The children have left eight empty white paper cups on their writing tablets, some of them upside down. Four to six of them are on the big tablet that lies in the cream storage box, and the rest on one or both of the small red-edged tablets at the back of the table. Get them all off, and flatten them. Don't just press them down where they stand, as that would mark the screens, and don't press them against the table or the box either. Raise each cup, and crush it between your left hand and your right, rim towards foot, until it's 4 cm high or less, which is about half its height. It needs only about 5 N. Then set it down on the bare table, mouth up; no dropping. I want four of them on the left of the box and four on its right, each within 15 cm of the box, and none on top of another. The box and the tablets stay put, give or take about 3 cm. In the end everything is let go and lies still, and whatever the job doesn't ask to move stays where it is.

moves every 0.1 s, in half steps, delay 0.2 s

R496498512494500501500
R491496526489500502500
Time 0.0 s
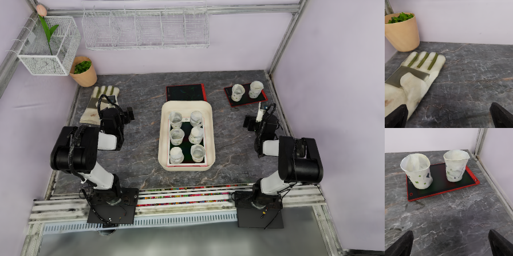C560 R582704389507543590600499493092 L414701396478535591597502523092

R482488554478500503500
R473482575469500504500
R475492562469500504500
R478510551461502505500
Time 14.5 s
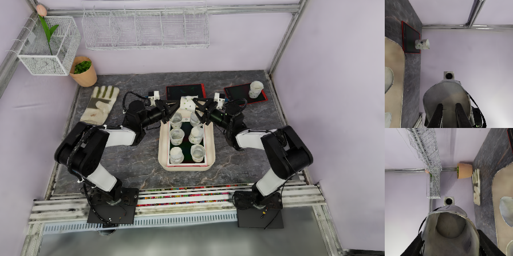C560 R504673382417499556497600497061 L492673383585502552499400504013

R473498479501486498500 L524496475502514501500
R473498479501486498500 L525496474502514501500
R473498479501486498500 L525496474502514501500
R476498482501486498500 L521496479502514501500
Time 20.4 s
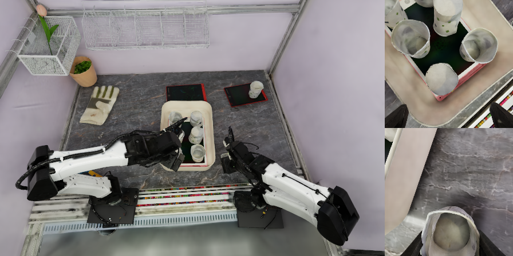C560 R543718334476587542593509534061 L485694332532588536582493444091

R540516503501516486500 L473522515504488511500
R532510501501512488500 L482512511502492507500
R522504501500508493500 L490504507502494504500
R516504499499506494500 L494502505
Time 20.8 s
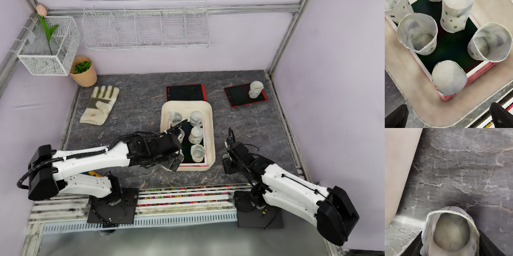C560 R546720334482588544595505530061 L482698333526589538585498447091

R510504497
R502504497
hold
hold
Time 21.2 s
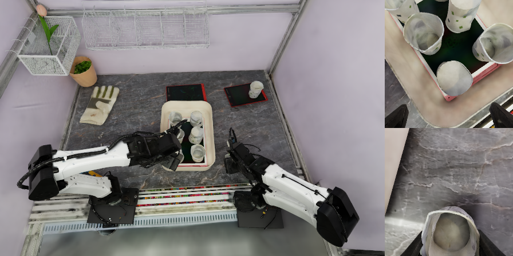C560 R548720335485588545596502527061 L481698334524589540586500449091

hold
hold
hold
hold
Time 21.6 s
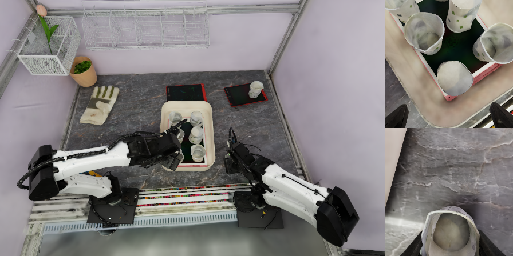C560 R548720335486589544596502527061 L481698334524589540586500449091

L506506502
L512510504
L516514505
L520512507
L521508509
L523506510502502494500
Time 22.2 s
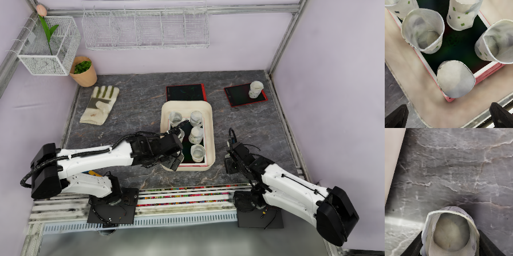C560 R548721334486589544596502527061 L481700334522590539586501449091

L524506508502502494500
L519502505502502494500
L515498504502502494500
L512496501502502494500
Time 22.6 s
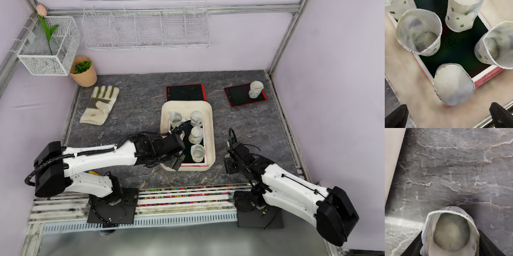C560 R548721334486589544596502527061 L483702335522590539586501449091

L512496501
L509496502
L509494502
L507496500
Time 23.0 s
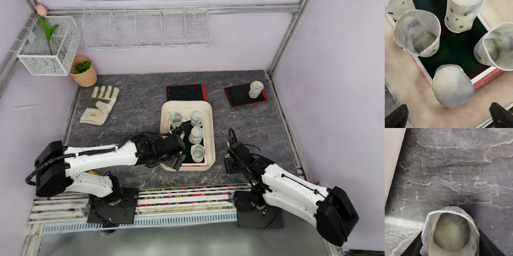C560 R548721334486589544596502527061 L484702335523589539586500449091

L506496499
L504498498
L503498500
hold
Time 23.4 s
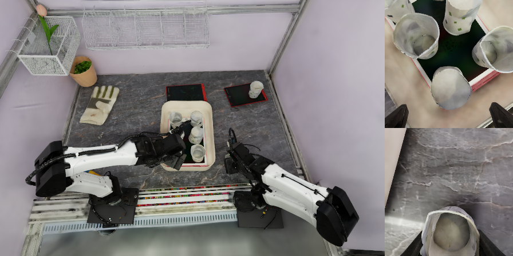C560 R548721334486589544596502527061 L484702335524589540586500449091

hold
hold
R500498500502500501524 L506514505
R500498500502500501524 L512528514
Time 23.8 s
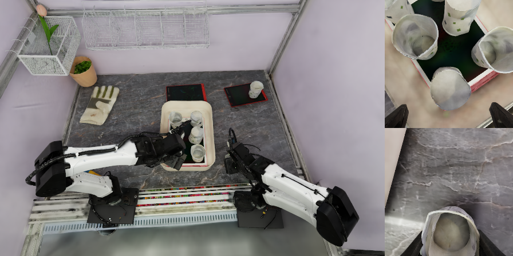C560 R548721334486589544596502527060 L484702335524589540586500449091

R502482491502500501521 L512534517500500500493
R504468485500500500508 L511530516499500502493
R506462479 L512518511
R508460483 L510512510
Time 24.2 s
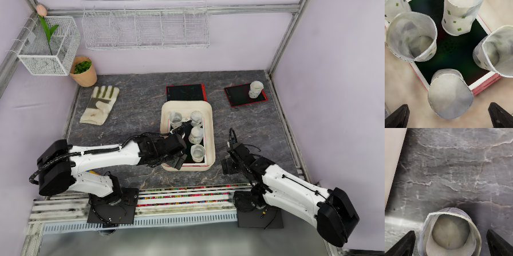C560 R548720333484588544596503527091 L485706337524589539586500449085

R511464486 L508512509
R514470488 L505514506
R512472491 L504514505
R510472493 L501514506
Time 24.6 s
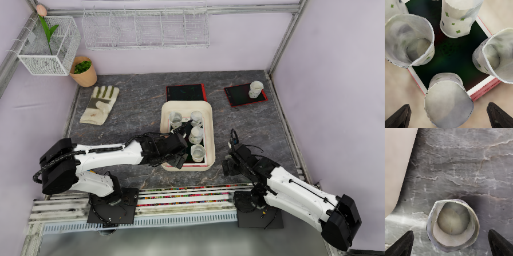C560 R548715331483589543596504528091 L487707338525588539586499448085

R508472493 L501512506
R508470493 L501512506
R507474498 L502512504
R507478500 L500510503
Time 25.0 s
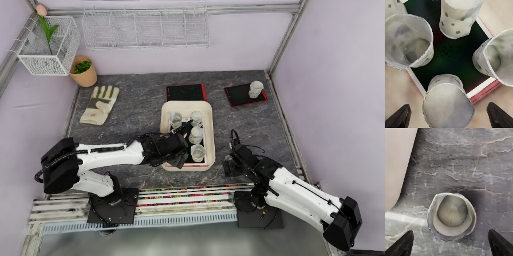C560 R549713329484589543596504528091 L487708338525588540585499448085

R505482504 L499510504
R504484505 L498508503
R502484507 L498508503
R502482507 L499508502
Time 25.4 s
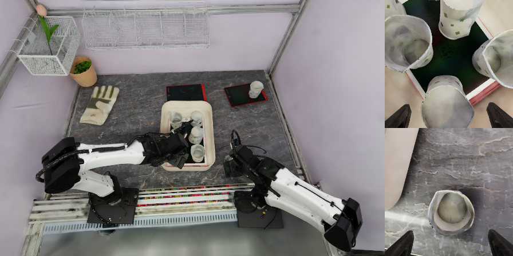C560 R549712328484589543596504528091 L487708339525588540586499448085

R501486506 L500504500
R502492504
hold
hold
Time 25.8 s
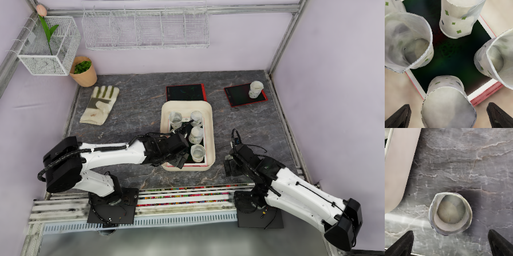C560 R549710329485588545596503527091 L487709339524589539586499448085

hold
hold
hold
L500500500500500500464
L500500500500500500464
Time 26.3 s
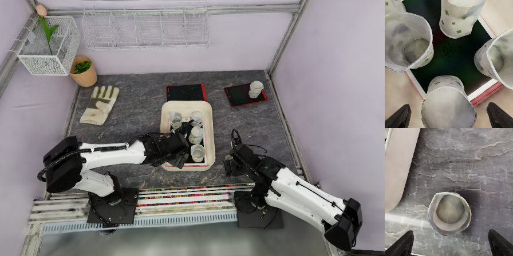C560 R550710329485588545596502527091 L487709339524589539586499448085

L500500500500500500482
L500500500500500500493
L500500500500500500493
L500500500500500500493
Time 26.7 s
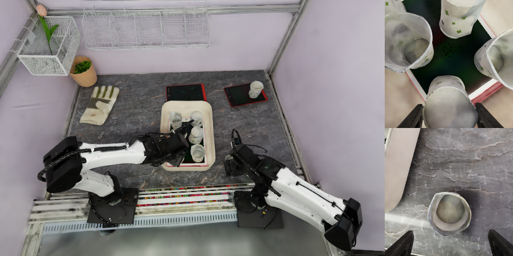C560 R550710329485588545596502527091 L487709339524589539586499448056

R496486502500500507500 L500482500500498497490
R495474504499502512500 L500466500
R490446507497502523500 L500424500497496488504
R487426507493502532500 L502384501496494479500
R480420513491502541500 L504352501493492467490
R471426515489498544500 L501344496489490462490
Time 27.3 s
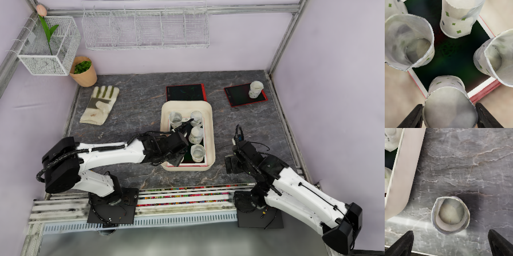C560 R549702332480586546597511522091 L487702339527588539586496449056

R460454520487494543500 L495370494485490463504
R453474525486490542500 L493392492483490467500
R453486522489490537500 L494426491484492475490
R449476537497492543500 L499448504483492469490
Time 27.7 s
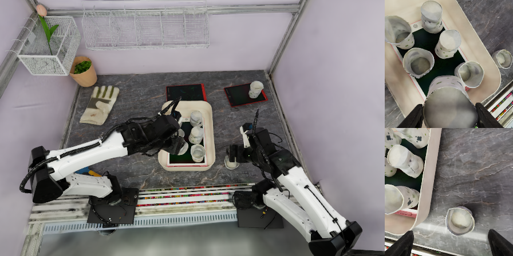C560 R548692337466583545594531515091 L489679341543582538586477454056

R443464552502494550500 L501462518482492461504
R440456565503498555500 L503470535484490452500
R437452570502500557500 L512478540487492445490
R437450570502500560500 L521484541486494442490
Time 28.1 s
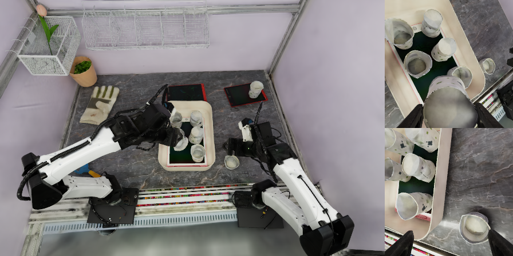C560 R543691343452578541587548512091 L486674346551578536585461464056

R438448571504502561500 L528478546489494439504
R441444574504504561500 L531468549491494436500
R441442574504504561500 L531466551494494435490
R444442573504504561500 L531466551494494435490
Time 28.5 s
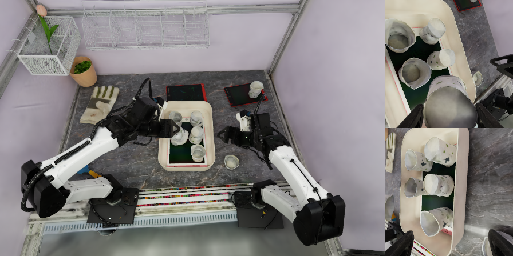C560 R536689353436566540574568506091 L486677353565568535576439476056

R446438574504504561500 L529466555494494435504
R447438573504504561500 L528464556494494435500
R450438572504504561500 L525460557497494435490
R451438571505506559500 L525458557497494435490
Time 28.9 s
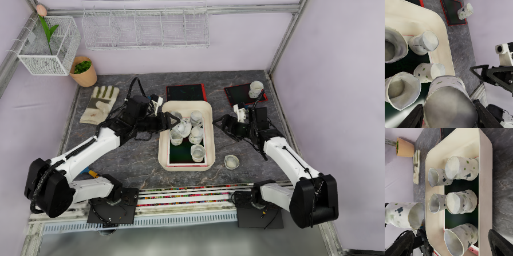C560 R530685364424550542555584499091 L487679362578551536559420488056

R452438569505504559500 L522454557499494436504
R451440564504504558500 L519450557499494436500
R455444556503504555500 L517448553502494438490
R461446538506500545500 L514446538506496449490
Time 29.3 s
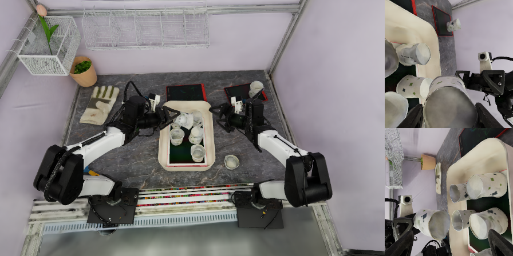C560 R524681377417531547532595494091 L488680372586533540537407499056

R460450522508498539500 L511444528508496456504
R462454514510498533500 L509444524509498462500
R461462508508498529500 L506454522508498466490
R468472506506500525500 L504464518505498471490
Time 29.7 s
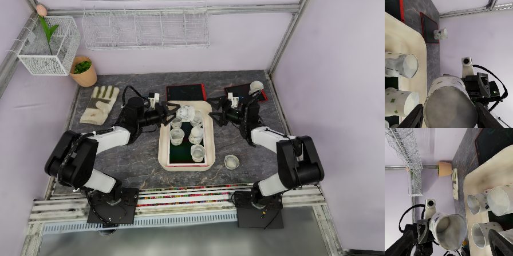C560 R518677383414514549512599492091 L490677379588515544516401502056

R475476506504502521500 L503468512505500476504
R480482503505502516500 L503468510506500479500
R480486500505502514500 L503472510506500482490
R480488497505500514500 L502476507505500484490
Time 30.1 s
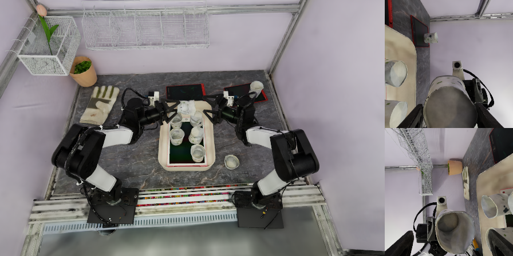C560 R515675384414508550504600492091 L490676381589508546508400504056

R480492497503500512500 L502478507504500485504
R487496497503500510500 L502480504504500488500
R492496497504500508500 L500480503504500491490
R496496495504500505500 L500482500505500494490
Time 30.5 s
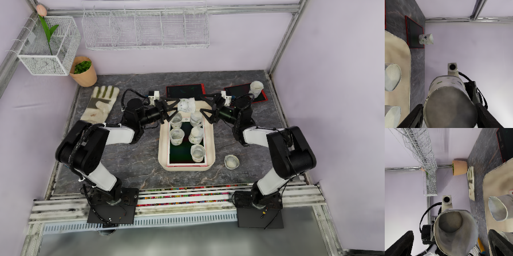C560 R512674384414504550500600492091 L490676383589504546502400504056

R498498493 L500484500506500495504
R496500492 L500484500506500495500
R496502492 L500486500505500496500
R496504492 L500490500502500497490
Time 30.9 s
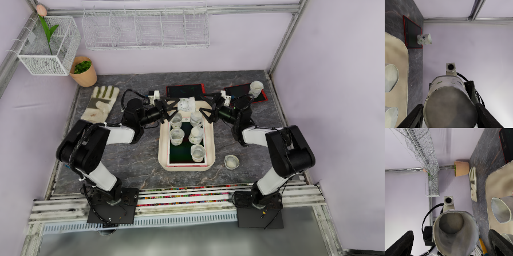C560 R512673385414502551498600493091 L490675383589502546501400504056

R499506494 L500494500
R501508496 L500496500501500498504
R500506497
L500500500500500500490
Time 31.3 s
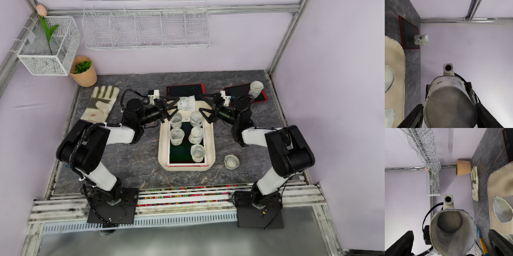C560 R512673384414501551497600494091 L490673383589501547499400502056

hold
L500502500500500500504
hold
R500500500
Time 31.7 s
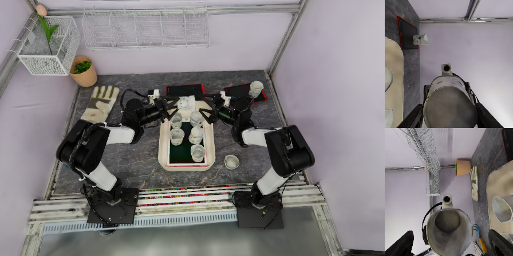C560 R512674384414501551497600494091 L490673383589500547499400502056

L500502500500500500490
R492500497 L505502496
R488498493 L512500494500500500504
R485498493 L516500492
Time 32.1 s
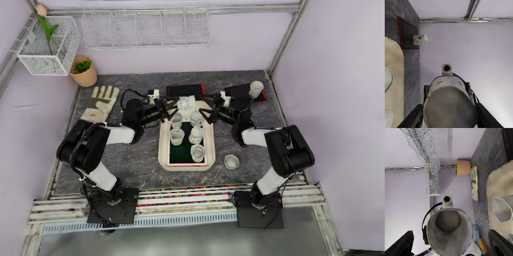C560 R511674384414501550497600494091 L490673383589500547499400502056

R485500496 L520500490500500500490
R487500497 L521500489
R490498500 L519500492500500500504
R496498502 L511500496
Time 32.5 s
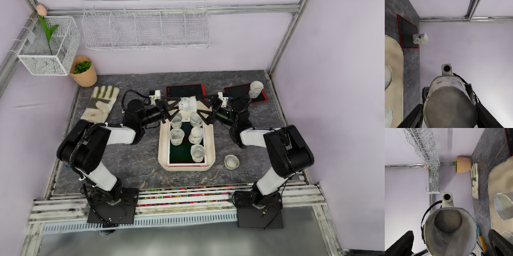C560 R508674382413501549497600494091 L492673382589500546499400502056

R502500504 L507498498500500500490
R504500505 L506498499
R502500504 L506498499500500500504
R502498504 L506498499
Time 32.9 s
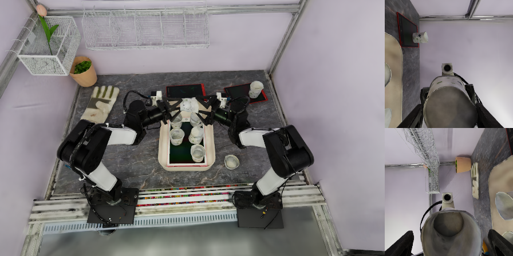C560 R507674382413501549497600494091 L493674381589500546499400502056

L506498499
L506498499500500500490
L503498500
L502498501500500500504
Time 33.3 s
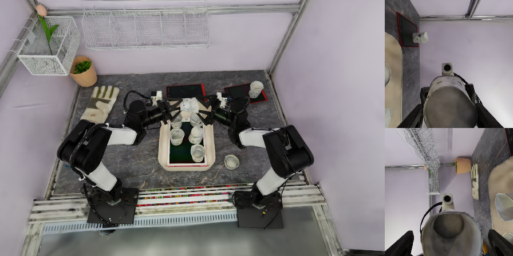C560 R507674382414501550497600494091 L494674381589500546499400502056

hold
hold
L500498500500500500490
R500496500 L500498500500500500504
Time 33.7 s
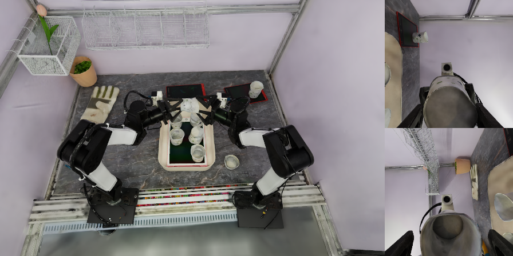C560 R507674382414501550498600493091 L494674381589500546499400502056

R500496500
R500496500
R500496500503500500466 L500498500500500500490
R500496500503500500466
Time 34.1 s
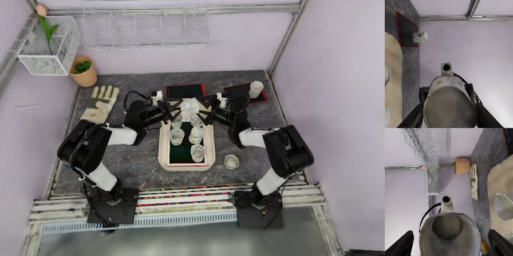C560 R507674382414502550498600493091 L494674381589500546499400502056

R500494500503500500483 L500496500502500501504
R500496500 L500496500
R500496500 L500496500
R500494500 L500496500
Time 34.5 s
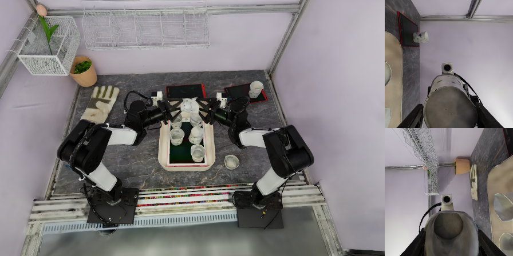C560 R508674382414502551498600494061 L494674381589501546499400503056

R491496496 L511496496
R483496492 L516496492
R478496489 L520496490
R474496485 L523496487
R469496479502492501500 L528496483
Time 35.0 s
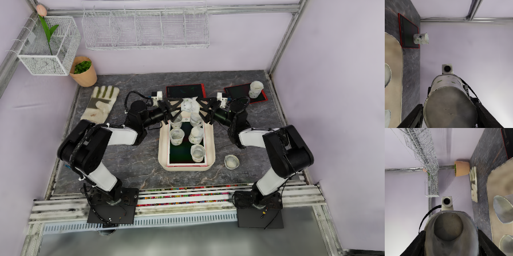C560 R508674384416502554498600494061 L494674382587501549499400503056

R462496474502490501500 L531496479503506500500
R461496472502488501500 L533496477503508500500
R465496473502488501500 L529496479503508500500
R471496475502486501500 L523496480503508500500
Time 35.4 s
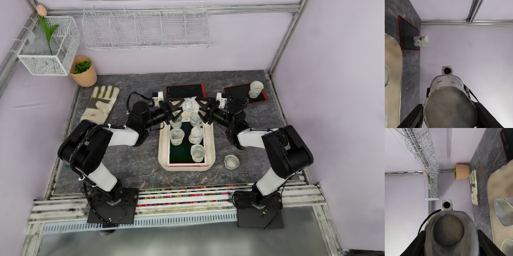C560 R506674383417502556498600494061 L496674381586501550499400503056

R474496478502486501500 L521496483503510500500
R474496478502486501500 L519496482503510500500
R474496478502486501500 L518496483503510500500
R475496476502486501500 L518496483503510500500
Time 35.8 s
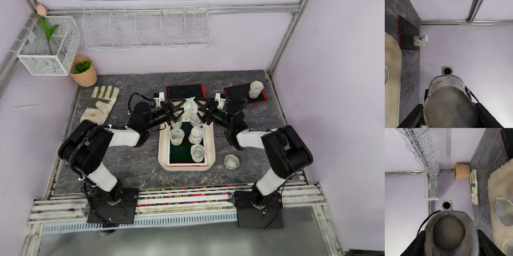C560 R505674383417502556498600494061 L497674381586501551499400503056

R477496477502486501500 L518496483503510500490
R482496481502488501500 L514496485503510500490
R487496487502490501500 L510496490503508500504
R490496490502492501500 L506496492503506500500
R493496492502494501500 L505498494
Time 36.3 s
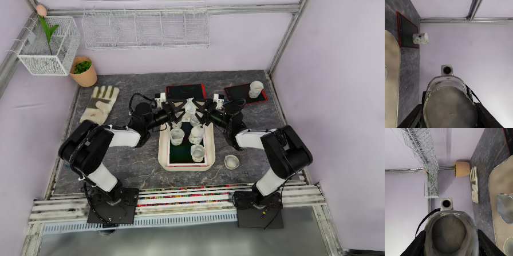C560 R503674381416502554498600494061 L498674380587501549500400503056

R495496496 L502498497
R497498498
hold
hold
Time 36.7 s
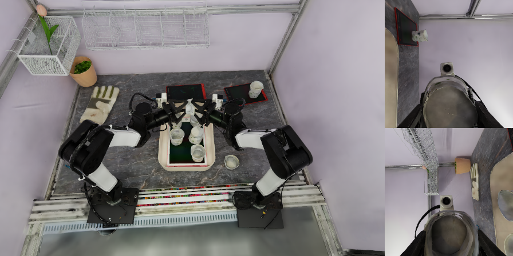C560 R503674381414501552498600494061 L499674379588501547500400503056

R513498500 L492498501500500500524
R528500499501498498500 L484498501500500500524
R554504496503498490500 L464504501502500504517
R574508491505500481500 L442516504498498509500
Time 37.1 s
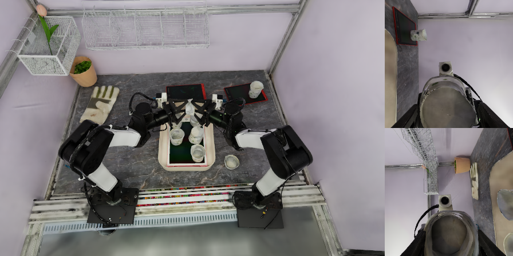C560 R503675380413502550499600493061 L500672378589499545499400500079

R587520488505504466500 L434524505501500521500
R594544496505512454500 L432530506505498529500
R591572496500516444500 L451540498508502539500
R588590497496516436500 L464546495509504544500
